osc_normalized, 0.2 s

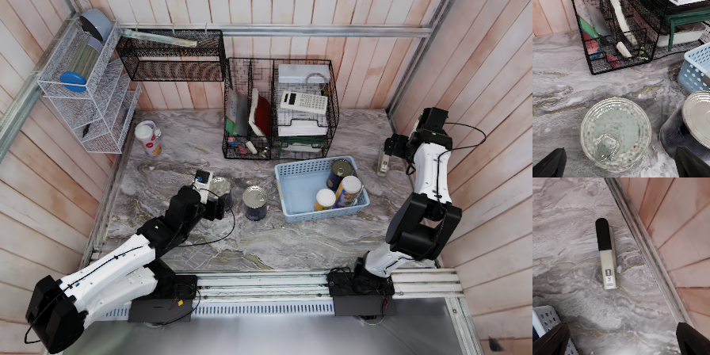R 363 -470 198, 50 -25 -83, -43 -90 1, 86. L 251 154 155, 82 -32 -47, -36 -93 0, 86. Camera -189 0 948, 53 -2 -85, -2 -100 1

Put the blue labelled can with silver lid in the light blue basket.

[0.000, 0.000, 0.000, 0.000, 0.000, 0.000, -1.00, -0.002, 0.007, -0.032, 0.000, 0.000, 0.000, -1.00]
